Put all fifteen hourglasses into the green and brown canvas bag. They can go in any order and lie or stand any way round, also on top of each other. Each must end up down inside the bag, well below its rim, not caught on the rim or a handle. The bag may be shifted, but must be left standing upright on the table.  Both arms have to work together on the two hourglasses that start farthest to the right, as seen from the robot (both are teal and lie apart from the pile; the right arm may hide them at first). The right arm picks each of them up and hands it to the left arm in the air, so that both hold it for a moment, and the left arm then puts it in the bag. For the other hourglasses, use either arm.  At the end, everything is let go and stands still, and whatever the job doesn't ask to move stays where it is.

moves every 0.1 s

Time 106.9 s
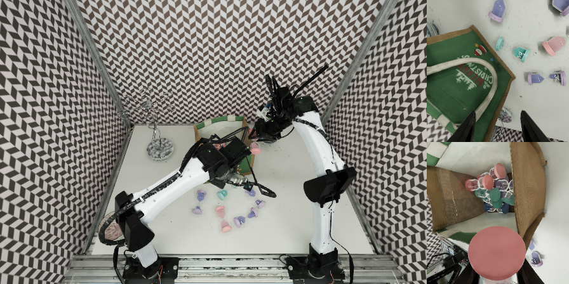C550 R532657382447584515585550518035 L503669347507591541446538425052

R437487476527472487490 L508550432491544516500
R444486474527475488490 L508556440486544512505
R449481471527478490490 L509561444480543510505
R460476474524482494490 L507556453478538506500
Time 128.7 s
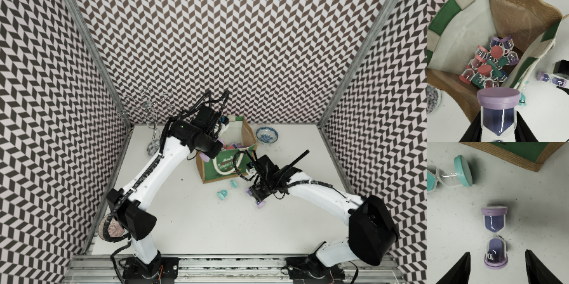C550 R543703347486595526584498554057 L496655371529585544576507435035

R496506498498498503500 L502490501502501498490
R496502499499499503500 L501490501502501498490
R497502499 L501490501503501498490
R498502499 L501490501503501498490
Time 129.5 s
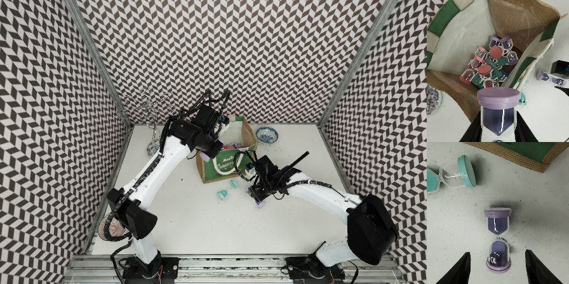C550 R542703347483595525584500555057 L496655371530585544575507435035

L501492501502500498490
L501494501
L500497501
L500498500
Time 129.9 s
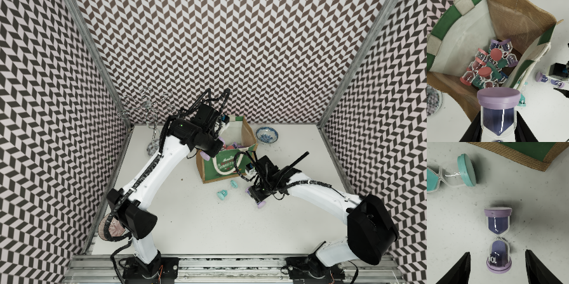C550 R542704347483595525584501555057 L496653371531584545575507435035

L499498500
L499498500
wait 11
R498503503 L502500508501502499490
R496505505501499501500 L505500516501503499490
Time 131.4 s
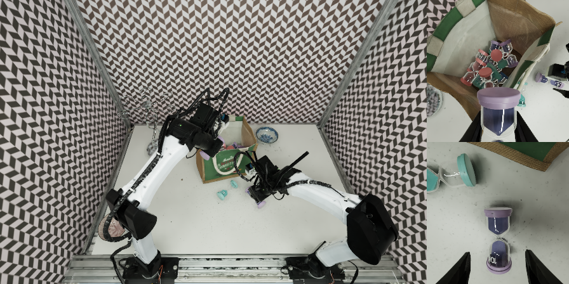C550 R541704347483595525584501555057 L496652372532583546575507434035

R494514508 L512501539502504496490
R494521509 L520508559502504494490
R494526509 L527536564496502495490
R494527509501498500500 L530558558490501495490
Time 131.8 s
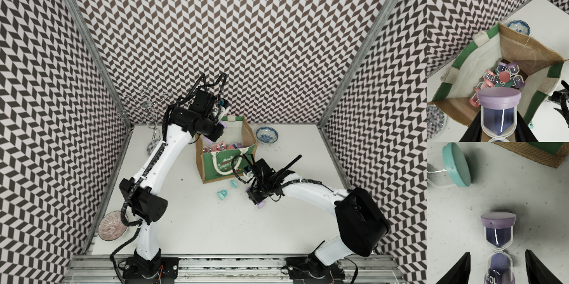C550 R541712348484596523584500555057 L500650389539578550575504435035

R494521509 L531568543487500496490
R495516509501499501500 L529565534487499495490
R496509506 L526559526489497496490
R497506505 L524554523491496498490
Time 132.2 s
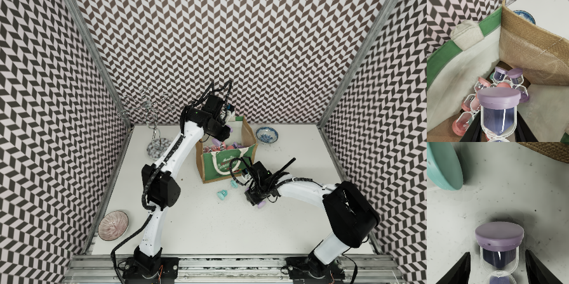C550 R540718349484596523583500555057 L507668399540582541576495435035

R498502503 L522554517493497500490
R499501502 L523556513494498503490
L520556506494499505490
L518557503494500507490
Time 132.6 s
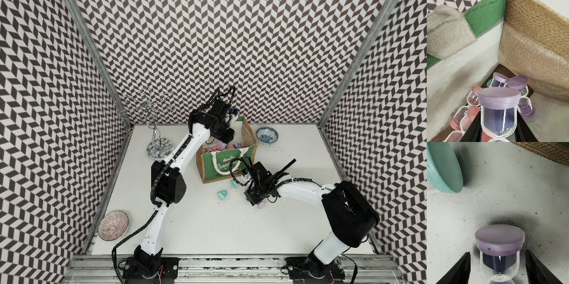C550 R540719350484596524583500555057 L513677403540583539576493436035

L512550501494500507490
L506545501494499506490
R500500501500499500461 L502537500495499505518
R501500501500499500461 L501532500495499505518
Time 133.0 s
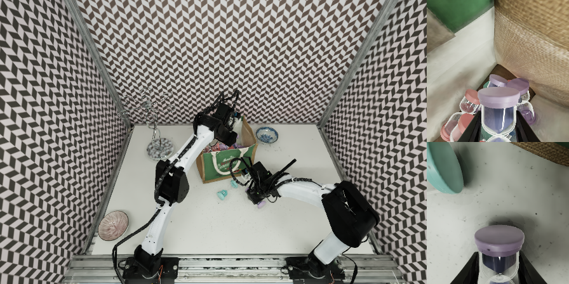C550 R539719350483596524583501556037 L515682404539583539576494435045

R500500500500499500480 L501531499495499505514
R500500500500500499484 L500531498495499505500
R500500500500500499484 L500531498495499505500
R500500500500500499484 L500531497494499505500
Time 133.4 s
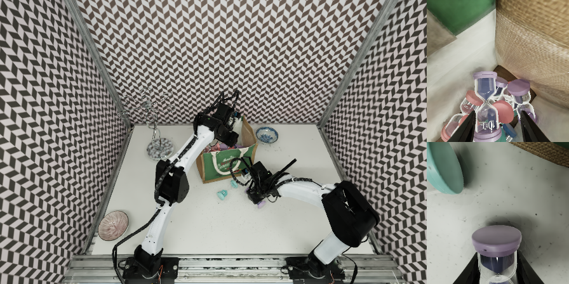C550 R539719350483596524583501556035 L515683404539583539576495435052

R504494494497500498490 L500524495493498501500
R508487489495500497490 L500513493493497497500
R509465486496499500490 L496487492494496490500
R510442486498498504490 L492467490495495485500
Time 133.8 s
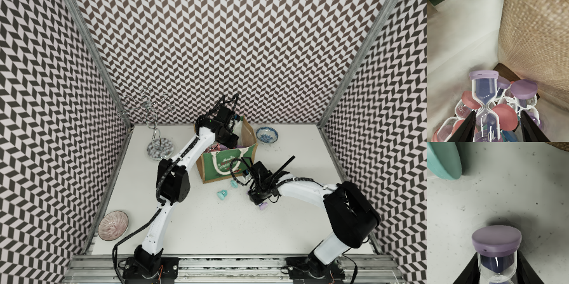C550 R542716347486597519583501556035 L515687404539584537578491438052

R511419497504498510490 L489450483496496481500
R509407508508499515490 L486435479498496480500
R507409517508497515490 L488423474505497480500
R504415520507495514490 L491417470510498481500
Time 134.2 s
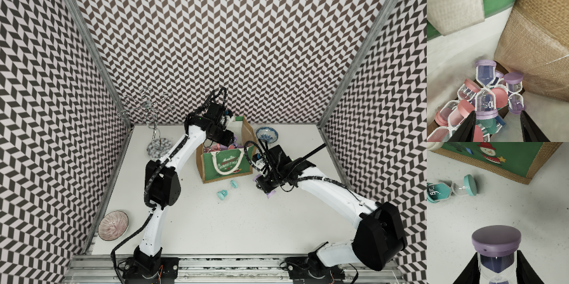C550 R545690352473592528583507556035 L510676398548580537579478443052

R499419525508491512490 L493422455515501485500
R496421528510488510490 L495426448519502488500
R491428534514481504490 L498439437522505491500
R487436539518477498490 L503446433525506493500
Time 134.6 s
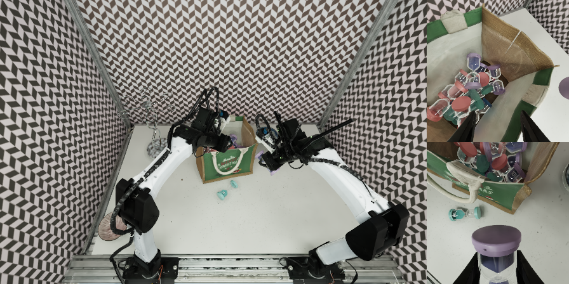C550 R544666366463585536576506565035 L508660380556570545576479438052

R479449539522471490490 L503468438525506494500
R474459539524468484490 L502484446524505495500
R471470534526467479490 L500510460522504495500
R468477530527466476490 L501526470519503495500
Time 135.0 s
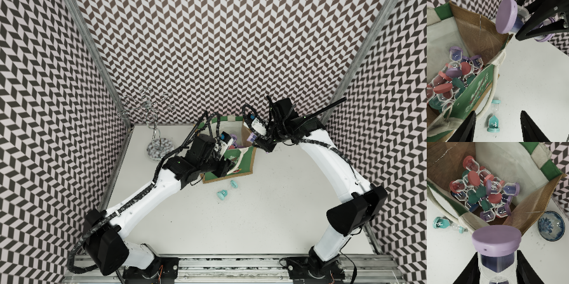C550 R537655380462582543552480583035 L508664359561561550570488429052

R468482526527466473490 L501544481517502496505
R468483527528467473490 L502551488516502496505
R469484527528469474490 L501552497515502496500
R469486527527471475490 L501550502514502496500
